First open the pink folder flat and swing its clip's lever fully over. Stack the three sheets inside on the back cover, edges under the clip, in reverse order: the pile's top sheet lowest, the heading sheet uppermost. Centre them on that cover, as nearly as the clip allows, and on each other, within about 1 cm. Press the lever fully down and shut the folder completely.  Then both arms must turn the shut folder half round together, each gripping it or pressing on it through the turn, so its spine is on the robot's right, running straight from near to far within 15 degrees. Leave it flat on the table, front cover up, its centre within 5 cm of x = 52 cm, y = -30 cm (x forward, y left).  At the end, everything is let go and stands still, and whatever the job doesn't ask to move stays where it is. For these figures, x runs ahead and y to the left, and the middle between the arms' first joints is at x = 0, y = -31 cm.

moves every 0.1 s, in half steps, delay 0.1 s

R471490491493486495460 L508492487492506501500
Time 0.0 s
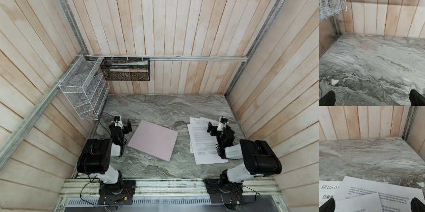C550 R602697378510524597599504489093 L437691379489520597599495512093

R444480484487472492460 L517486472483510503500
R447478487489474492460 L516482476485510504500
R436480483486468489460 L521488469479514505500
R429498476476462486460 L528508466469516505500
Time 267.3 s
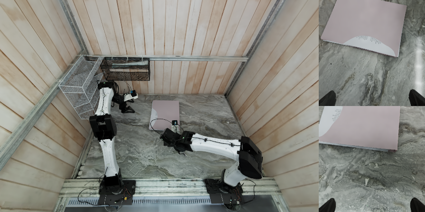C550 R523693347495578562600503504092 L457671394568573509517496402092

hold
hold
hold
hold
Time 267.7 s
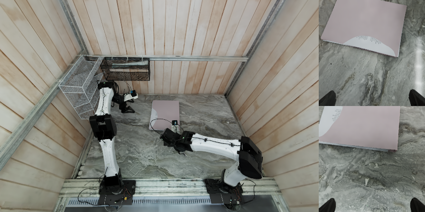C550 R523693347495578562600503504092 L457671394568573509517496402092

hold
hold
hold
hold
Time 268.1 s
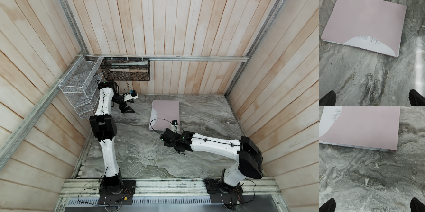C550 R523693347495578562600503504092 L457671394568573509517496402092

done
